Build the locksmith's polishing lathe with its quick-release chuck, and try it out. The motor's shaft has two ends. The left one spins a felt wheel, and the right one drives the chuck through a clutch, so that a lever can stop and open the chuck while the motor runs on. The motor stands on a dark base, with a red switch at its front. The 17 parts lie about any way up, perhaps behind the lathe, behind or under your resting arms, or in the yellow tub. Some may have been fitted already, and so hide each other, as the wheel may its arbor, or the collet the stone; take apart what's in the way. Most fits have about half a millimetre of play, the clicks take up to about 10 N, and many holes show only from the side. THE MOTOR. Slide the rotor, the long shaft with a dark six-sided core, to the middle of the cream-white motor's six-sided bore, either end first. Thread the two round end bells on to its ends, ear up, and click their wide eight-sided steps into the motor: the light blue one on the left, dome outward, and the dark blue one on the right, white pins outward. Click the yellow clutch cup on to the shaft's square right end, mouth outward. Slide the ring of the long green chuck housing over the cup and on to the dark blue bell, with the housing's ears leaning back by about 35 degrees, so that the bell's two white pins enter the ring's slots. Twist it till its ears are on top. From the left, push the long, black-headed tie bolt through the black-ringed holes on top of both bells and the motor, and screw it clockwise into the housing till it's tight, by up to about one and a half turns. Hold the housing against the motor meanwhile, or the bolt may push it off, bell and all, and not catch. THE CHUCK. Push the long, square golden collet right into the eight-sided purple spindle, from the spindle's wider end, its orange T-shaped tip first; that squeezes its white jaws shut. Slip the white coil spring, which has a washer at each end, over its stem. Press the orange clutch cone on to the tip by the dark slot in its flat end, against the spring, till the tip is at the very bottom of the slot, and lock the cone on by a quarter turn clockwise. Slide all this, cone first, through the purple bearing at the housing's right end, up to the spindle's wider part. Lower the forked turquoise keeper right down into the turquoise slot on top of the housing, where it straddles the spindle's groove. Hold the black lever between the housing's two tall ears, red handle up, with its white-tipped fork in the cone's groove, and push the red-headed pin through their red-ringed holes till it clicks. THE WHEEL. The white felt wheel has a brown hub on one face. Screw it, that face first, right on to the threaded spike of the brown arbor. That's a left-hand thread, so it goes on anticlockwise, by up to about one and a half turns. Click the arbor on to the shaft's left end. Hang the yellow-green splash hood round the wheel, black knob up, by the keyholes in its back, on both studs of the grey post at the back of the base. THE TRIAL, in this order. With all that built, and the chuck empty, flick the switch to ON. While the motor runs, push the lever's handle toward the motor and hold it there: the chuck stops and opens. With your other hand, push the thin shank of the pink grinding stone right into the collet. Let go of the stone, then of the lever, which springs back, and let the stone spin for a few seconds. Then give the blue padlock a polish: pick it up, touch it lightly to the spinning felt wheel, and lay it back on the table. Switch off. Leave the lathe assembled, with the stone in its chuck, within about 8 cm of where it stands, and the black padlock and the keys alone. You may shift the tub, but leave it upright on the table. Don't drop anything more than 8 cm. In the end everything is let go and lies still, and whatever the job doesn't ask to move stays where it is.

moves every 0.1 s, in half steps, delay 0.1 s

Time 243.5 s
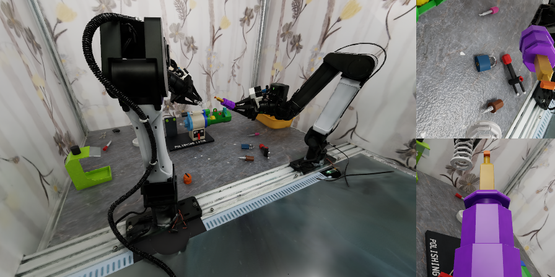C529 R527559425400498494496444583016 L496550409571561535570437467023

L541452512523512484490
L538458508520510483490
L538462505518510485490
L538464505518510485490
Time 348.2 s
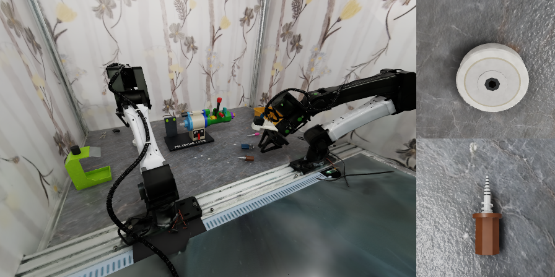C529 R553594394439579502504500600035 L413590429500600501581501442079

L503506495
hold
hold
hold
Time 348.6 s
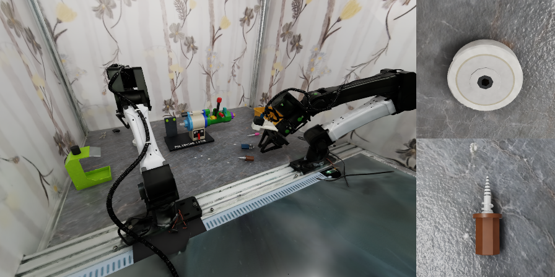C529 R553594394439579502504500600035 L413591428501600499581499442079

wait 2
R487518500 L506526510
R476534502 L513550518
R478532502 L511546519
R473528505 L507540530505502503500
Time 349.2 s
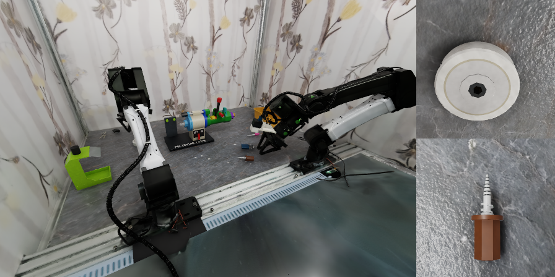C529 R552599395442581502504500600035 L414598426503600495582495443079

R467516504501500507500 L505536535509502505500
R466518503501500507500 L506540532508500504500
R473516502 L505534525507500502500
R474512501502500506500 L501524526508500504500
